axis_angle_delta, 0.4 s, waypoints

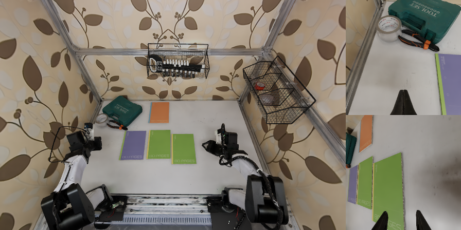R 288 -225 78, 55 51 -66, -3 -78 -63, 37. L 298 400 130, 75 7 -65, 9 -100 0, 0. Camera -142 -38 884, 64 1 -77, 1 -100 -1

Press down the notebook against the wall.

right position: 0.2 -2.9 1.4; rotation: -0.99 -0.10 -0.03 19.0; gripper: 3.6
left rotation: -0.34 -0.74 -0.58 0.3
